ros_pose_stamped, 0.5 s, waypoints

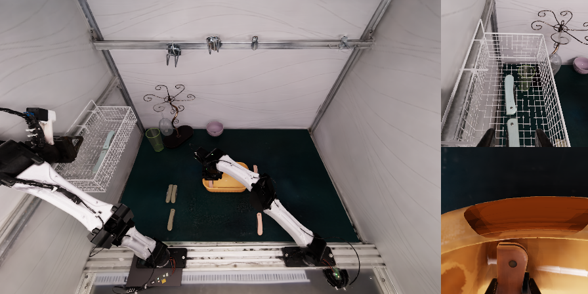R 372 112 18, 16 9 -98, 3 -100 -9, 24. L 251 516 470, 91 -2 -42, -1 -100 1, 34. Camera -124 68 879, 64 -1 -77, -1 -100 0
right_pose: {position: {x: 0.3715, y: 0.1116, z: 0.0184}, orientation: {x: -0.995, y: -0.012, z: -0.083, w: 0.045}}
right_gripper: {position: 0.0235}
left_pose: {position: {x: 0.2506, y: 0.5158, z: 0.4704}, orientation: {x: 0.843, y: -0.003, z: 0.538, w: 0.009}}
left_gripper: {position: 0.0341}

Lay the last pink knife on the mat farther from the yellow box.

right_pose: {position: {x: 0.3691, y: 0.1060, z: 0.1051}, orientation: {x: -0.989, y: -0.013, z: -0.119, w: 0.089}}
right_gripper: {position: 0.0171}
left_pose: {position: {x: 0.2506, y: 0.5156, z: 0.4705}, orientation: {x: 0.843, y: -0.003, z: 0.538, w: 0.009}}
left_gripper: {position: 0.0340}
